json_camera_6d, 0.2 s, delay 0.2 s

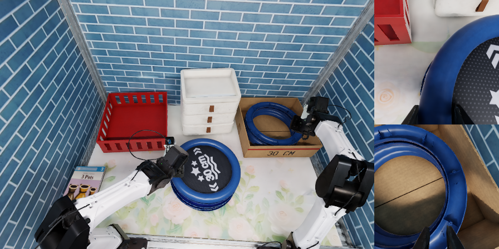R 516 14 923, 20 10 97, 92 32 -23, 17. L -52 162 813, 13 0 99, 99 -2 -13, 36. Camera 885, 3 -62 -79
{"right": {"position": [0.516, 0.014, 0.923], "rotation": [0.336, -0.941, 0.029, 0.919, 0.322, -0.226], "gripper": 0.017}, "left": {"position": [-0.052, 0.162, 0.813], "rotation": [-0.016, -1.000, 0.003, 0.991, -0.017, -0.130], "gripper": 0.036}}

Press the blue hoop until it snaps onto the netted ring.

{"right": {"position": [0.405, 0.070, 0.863], "rotation": [0.298, -0.920, 0.254, 0.947, 0.251, -0.201], "gripper": 0.016}, "left": {"position": [-0.050, 0.176, 0.833], "rotation": [-0.016, -1.000, 0.013, 0.991, -0.018, -0.129], "gripper": 0.000}}
